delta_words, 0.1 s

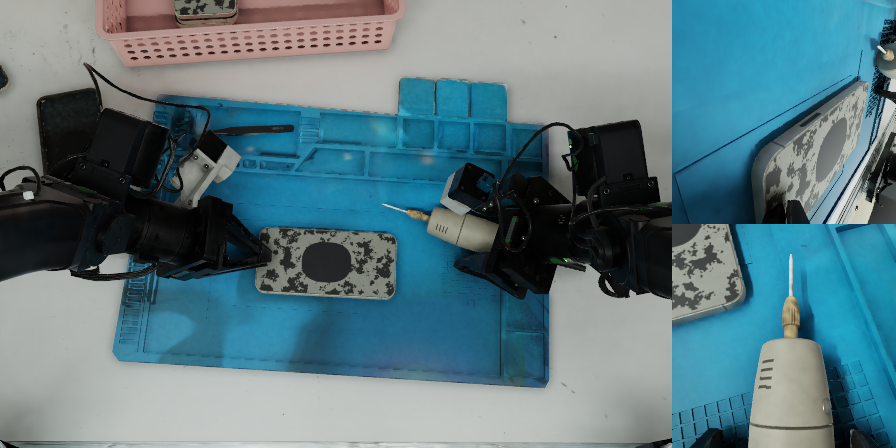R 150 842 271, -61 76 22, 36 2 93, 59. L -80 838 250, 79 61 -4, 61 -79 -4, 0. Camera 859, 0 95 32, 100 0 0

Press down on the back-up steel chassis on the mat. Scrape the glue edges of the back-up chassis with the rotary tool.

R left 2 up 3 away 3 ccw 1 tipleft 1 open 1 L down 7 away 2 tipnear 1 tipleft 1
